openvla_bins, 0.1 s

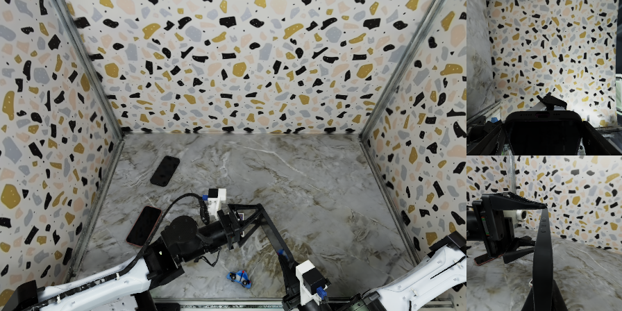R 117 236 587, -44 -70 57, 90 -37 24, 10. L 56 150 633, 91 -34 24, -2 -61 -79, 74. Camera 889, 1 -65 -76

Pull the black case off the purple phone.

128 128 128 128 128 128 0 129 128 129 128 128 129 93
